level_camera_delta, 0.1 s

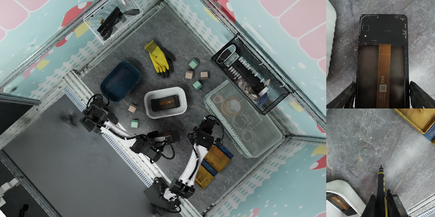R 184 1361 -79, -1 100 -1, -18 -1 -98, 15. L -15 1418 -102, 50 85 14, 27 0 -96, 73. Camera 1517, 0 100 5, 100 0 0

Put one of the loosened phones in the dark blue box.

R500500500500500500485 L504529501502497497459
